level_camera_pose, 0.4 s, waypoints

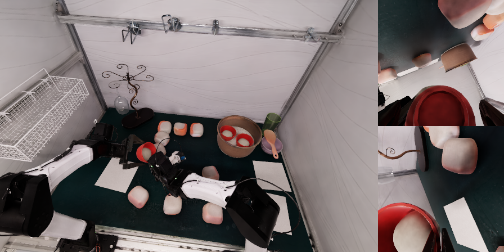R -134 660 416, -48 49 73, 25 87 -42, 8. L -184 645 440, 82 51 25, -3 -40 92, 94. Camera 804, 3 72 69, 100 -4 0
R466665354452549573525587458008 L454661360582551525497460592094

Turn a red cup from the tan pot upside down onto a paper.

R467665354452549573525587458000 L454662361582552525497461592082
